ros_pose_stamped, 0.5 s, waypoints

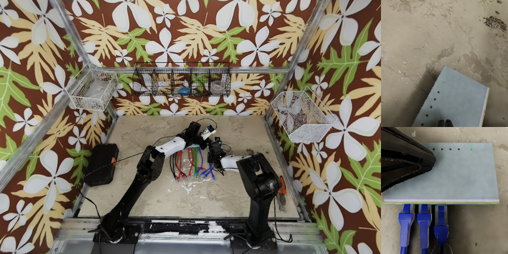R 419 -167 22, 63 -2 -77, -4 -100 0, 6. L 499 -152 38, 19 -83 -53, -91 -35 22, 0. Camera -97 -48 886, 65 4 -76, 4 -100 -2
right_pose: {position: {x: 0.4192, y: -0.1665, z: 0.0217}, orientation: {x: 0.941, y: -0.019, z: 0.336, w: 0.007}}
right_gripper: {position: 0.0056}
left_pose: {position: {x: 0.4986, y: -0.1519, z: 0.0379}, orientation: {x: 0.750, y: -0.450, z: 0.338, w: 0.348}}
left_gripper: {position: 0.0000}

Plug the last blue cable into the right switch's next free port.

right_pose: {position: {x: 0.4241, y: -0.1687, z: 0.0217}, orientation: {x: 0.942, y: -0.019, z: 0.336, w: 0.007}}
right_gripper: {position: 0.0000}
left_pose: {position: {x: 0.4924, y: -0.1451, z: 0.0092}, orientation: {x: 0.769, y: -0.444, z: 0.308, w: 0.343}}
